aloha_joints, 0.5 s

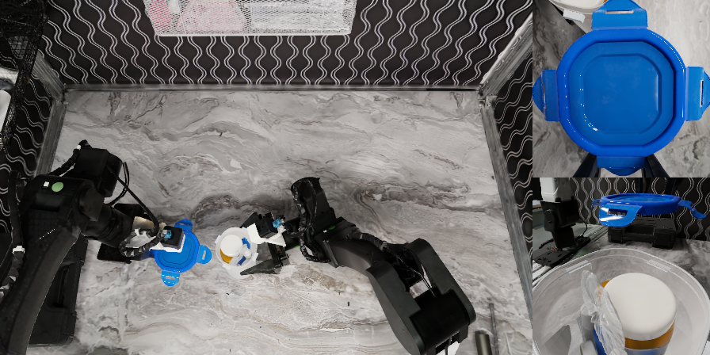R joints 30 120 61 20 -76 -37, 281 49 92, -33 93 -14, 94 33 -1, 77. L joints -7 92 83 -81 20 92, 273 212 169, -4 -34 -94, -99 16 -2, 33. Camera 79 -23 911, 41 2 -91, 1 -100 -2
[-0.117, 1.603, 1.451, -1.411, 0.354, 1.612, 0.35, 0.529, 2.097, 1.068, 0.353, -1.326, -0.652, 0.82]

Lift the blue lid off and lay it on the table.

[0.014, 1.729, 1.443, -1.336, 0.310, 1.757, 0.18, 0.521, 1.995, 1.276, -0.347, -1.208, -1.027, 0.39]
